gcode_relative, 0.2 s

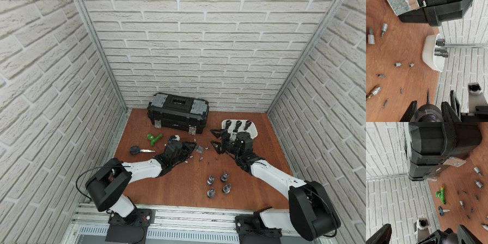R 368 -93 203, 67 68 -29, -26 -16 -95, 80. L 336 10 150, 68 -62 -38, 21 -33 92, 25. Camera -93 37 870, 64 5 -77, 6 -100 -1

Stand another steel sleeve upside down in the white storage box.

T1 G91 G1 X-18.2 Y10.6 Z-8.9 A2.7 B1.5 C0.3 S80.1
T2 G91 G1 X11.8 Y-1.5 Z-3.6 A-8.1 B4.4 C5.3 S0.0
